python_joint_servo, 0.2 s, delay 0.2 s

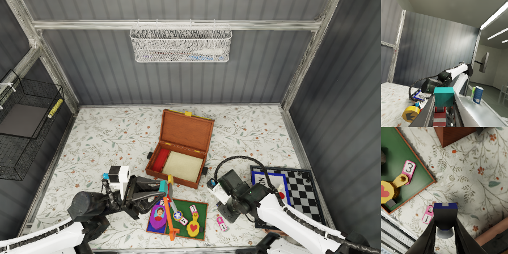R joints 35 60 32 -45 0 -9, 164 -183 59, 24 18 -95, 71 -71 5, 33. L joints -49 54 17 66 33 -30, 120 26 332, 7 -92 39, -97 2 23, 31. Camera -122 -49 882, 63 -1 -77, -2 -100 0
right.servo_j([0.618, 1.041, 0.563, -0.784, 0.006, -0.160])
right.gripper.move(0.033)
left.servo_j([-0.853, 0.950, 0.289, 1.147, 0.583, -0.523])
left.gripper.move(0.031)

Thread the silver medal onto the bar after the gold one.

right.servo_j([0.764, 0.822, 0.468, -0.664, 0.055, -0.336])
right.gripper.move(0.000)
left.servo_j([-0.854, 0.957, 0.313, 1.138, 0.589, -0.521])
left.gripper.move(0.000)
